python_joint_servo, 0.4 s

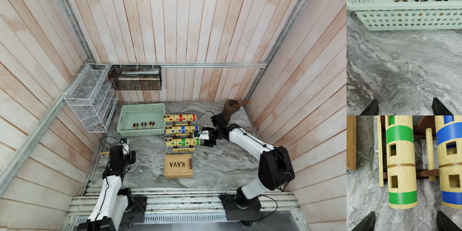R joints 19 91 63 -36 -21 -68, 329 -125 120, 26 49 -83, 96 -3 28, 71. L joints 9 47 19 -14 6 4, 262 327 90, 74 1 -68, 2 -100 1, 61. Camera -118 62 904, 63 -1 -77, -2 -100 0
right.servo_j([0.334, 1.589, 1.107, -0.634, -0.374, -1.192])
right.gripper.move(0.071)
left.servo_j([0.156, 0.825, 0.331, -0.248, 0.100, 0.073])
left.gripper.move(0.061)

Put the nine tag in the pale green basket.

right.gripper.move(0.072)
left.servo_j([0.478, 1.007, 0.442, -0.278, 0.346, 0.346])
